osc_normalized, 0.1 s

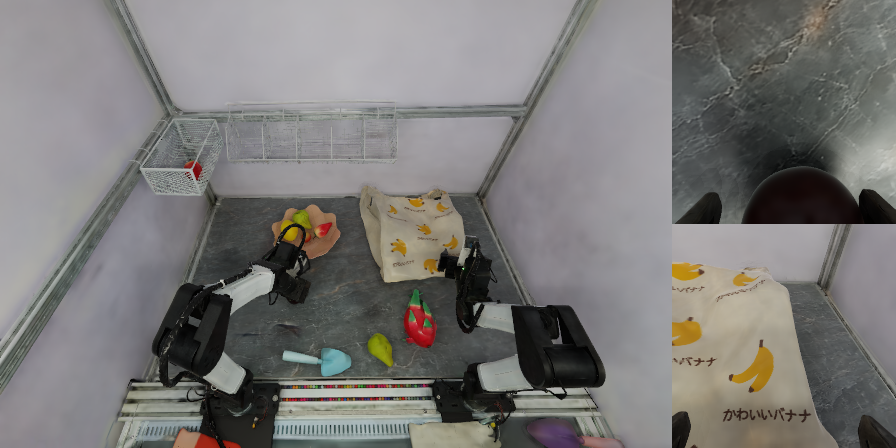R 376 -350 118, 91 -27 -31, -25 -96 11, 96. L 301 188 36, 30 -12 -95, -37 -93 1, 77. Camera -121 49 882, 64 0 -77, -1 -100 -1

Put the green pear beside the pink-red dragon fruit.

[0.000, 0.000, 0.000, 0.000, 0.000, 0.000, -0.99, -0.011, 0.003, 0.093, -0.033, -0.071, 0.000, -0.61]
